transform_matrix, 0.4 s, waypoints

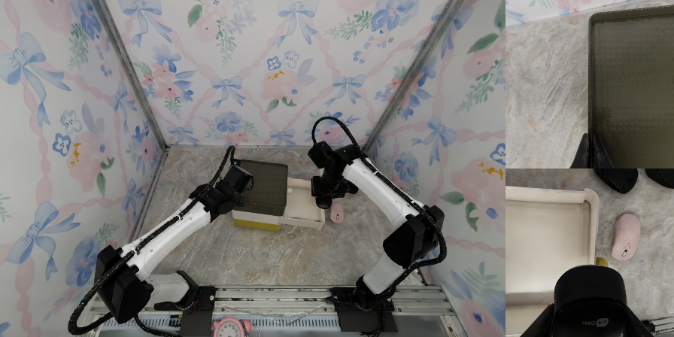R 309 -190 195, 14 -13 -98, -9 -99 11, 60. L 309 151 223, 69 -2 -72, -14 -98 -11, 5. Camera -112 85 859, 64 -1 -77, 0 -100 1
right matrix: 0.986 -0.094 0.137 0.309 -0.076 -0.989 -0.127 -0.190 0.147 0.114 -0.982 0.195; gripper: 0.060
left matrix: 0.711 -0.137 0.690 0.309 -0.174 -0.985 -0.016 0.151 0.681 -0.109 -0.724 0.223; gripper: 0.005

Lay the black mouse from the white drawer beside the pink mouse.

right matrix: 0.916 0.371 0.151 0.334 0.384 -0.920 -0.071 -0.340 0.112 0.123 -0.986 0.123; gripper: 0.056
left matrix: 0.711 -0.137 0.690 0.309 -0.175 -0.984 -0.015 0.151 0.681 -0.110 -0.724 0.223; gripper: 0.000
